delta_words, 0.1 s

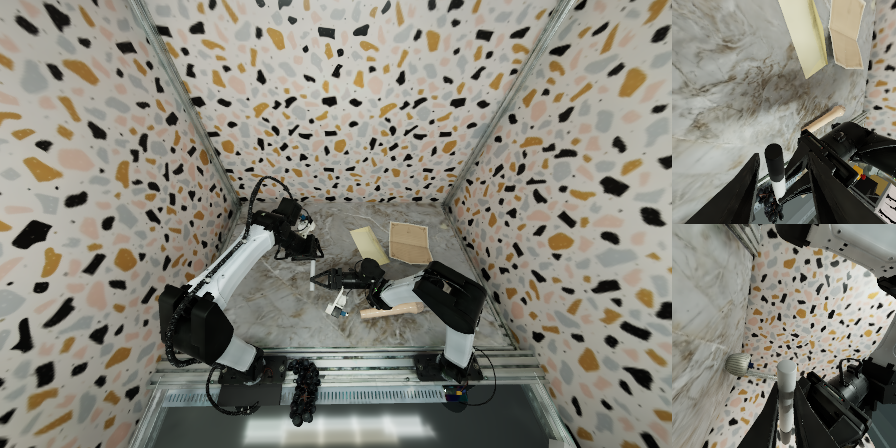R -63 624 280, -100 -3 -1, 3 -96 -29, 15. L -64 596 354, 51 85 11, 86 -49 -15, 50. Camera 794, 1 77 64, 100 -1 0

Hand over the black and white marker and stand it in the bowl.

R right 0 close 15 L left 3 down 8 away 4 tipaway 1 ccw 1 tipleft 1 open 1
